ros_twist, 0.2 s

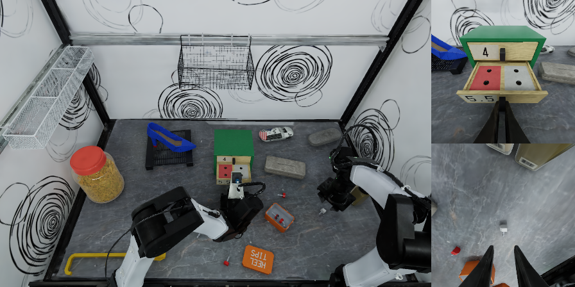R 274 -344 70, 5 -7 -100, -81 -59 0, 34. L 342 -17 75, 94 -1 -33, -1 -100 0, 10. Camera -117 58 861, 64 -1 -76, 0 -100 1

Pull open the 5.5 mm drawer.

right_twist: {linear: {x: 0.000, y: 0.000, z: 0.000}, angular: {x: 0.00, y: 0.00, z: 0.00}}
right_gripper: {position: 0.034}
left_twist: {linear: {x: 0.005, y: 0.000, z: 0.000}, angular: {x: 0.00, y: 0.00, z: 0.00}}
left_gripper: {position: 0.003}
